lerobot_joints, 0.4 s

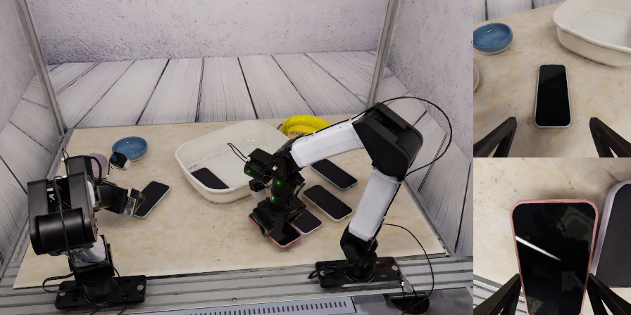R joints 50 83 43 -46 2 20, 154 -130 46, 7 4 -100, 50 -87 0, 75. L joints 13 58 16 -2 34 28, 268 268 89, 70 -42 -58, -51 -86 2, 86. Camera -614 38 865, 79 -6 -60, -9 -100 -1
{"right_j1.pos": 50.2, "right_j2.pos": 83.1, "right_j3.pos": 43.1, "right_j4.pos": -46.0, "right_j5.pos": 1.7, "right_j6.pos": 20.2, "right_grip.pos": 85, "left_j1.pos": 12.7, "left_j2.pos": 57.8, "left_j3.pos": 15.6, "left_j4.pos": -2.5, "left_j5.pos": 34.4, "left_j6.pos": 27.6, "left_grip.pos": 99}

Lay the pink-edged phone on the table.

{"right_j1.pos": 50.1, "right_j2.pos": 85.3, "right_j3.pos": 39.5, "right_j4.pos": -36.5, "right_j5.pos": 2.6, "right_j6.pos": 20.5, "right_grip.pos": 39, "left_j1.pos": 12.7, "left_j2.pos": 57.8, "left_j3.pos": 15.6, "left_j4.pos": -2.5, "left_j5.pos": 34.4, "left_j6.pos": 27.6, "left_grip.pos": 100}
